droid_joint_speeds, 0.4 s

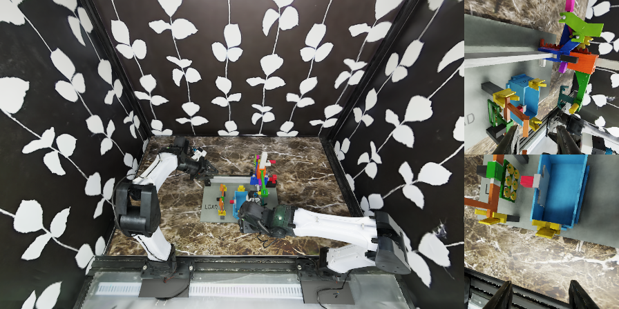R joints 71 81 57 -40 12 61, 142 -3 130, 33 34 -88, 16 -94 -30, 51. L joints -5 98 75 -52 52 -21, 338 140 184, 9 -80 -59, 11 -58 81, 34. Camera -124 59 883, 63 0 -77, 1 -100 1

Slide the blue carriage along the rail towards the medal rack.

[0.00, 0.00, 0.00, 0.00, 0.00, 0.00, 0.44, -0.08, 0.07, 0.07, 0.19, 0.05, 0.52, 0.62]
